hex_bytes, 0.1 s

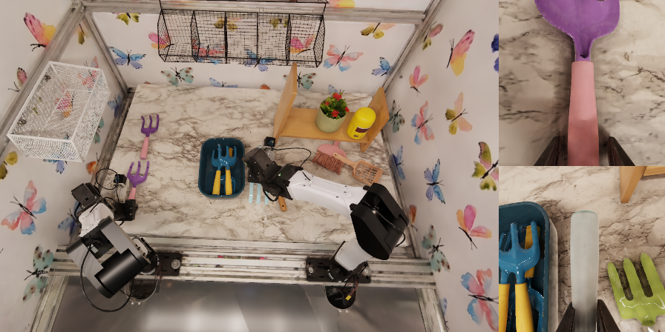R 53 803 429, -12 75 65, 98 18 -3, 19. L -403 897 319, 2 89 46, 100 -1 -3, 43. Camera 914, 2 88 48, 100 -2 0

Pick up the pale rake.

8017FA7EC8707E3776DE48298127947F87F27FA882
